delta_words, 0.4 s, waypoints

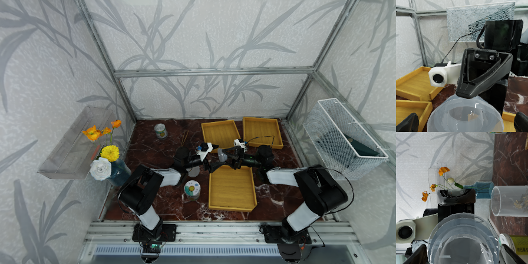R 106 693 426, -97 0 23, 0 100 0, 73. L 81 680 425, 97 -2 24, 24 2 -97, 92. Camera 888, -3 76 64, 100 3 0

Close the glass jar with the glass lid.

R down 1 tipaway 0 close 5 L right 1 down 13 away 2 tipnear 2 ccw 1 tipleft 1 open 1
